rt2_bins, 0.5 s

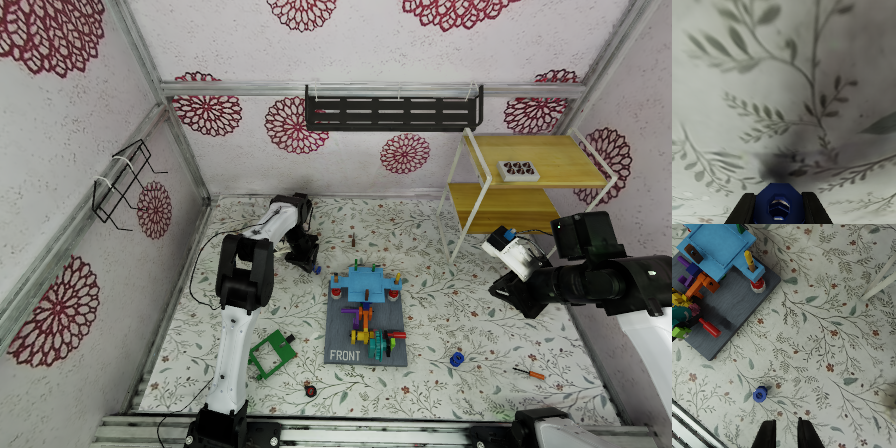R 227 -229 285, 41 32 -86, 62 -78 0, 15. L 443 170 23, -10 -23 -97, 94 -34 -2, 24. Camera -74 76 833, 65 2 -76, 2 -100 -1

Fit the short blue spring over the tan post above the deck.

0 128 128 128 128 128 128 214 118 118 183 165 81 94 255
